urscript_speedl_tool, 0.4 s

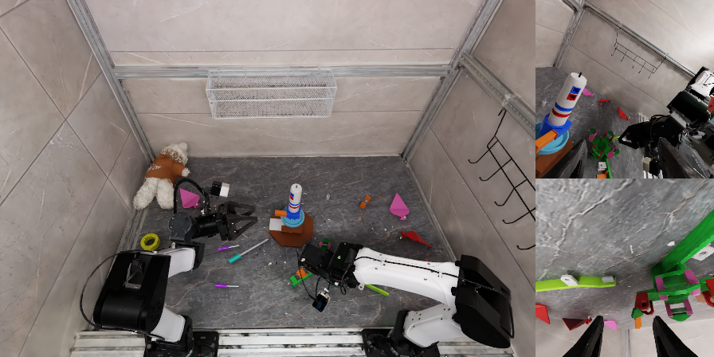R 218 811 308, 25 89 39, -80 -4 60, 46. L -46 636 399, 98 -13 18, 9 -53 -84, 64. Camera 897, 0 77 64, 100 0 0

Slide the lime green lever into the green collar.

speedl(in_tool([-0.040, -0.065, -0.002, 0.26, 0.07, 0.65]), a=5) # right
rq_move(134) # right
speedl(in_tool([0.000, 0.000, 0.000, 0.00, 0.00, 0.00]), a=5) # left
rq_move(79) # left
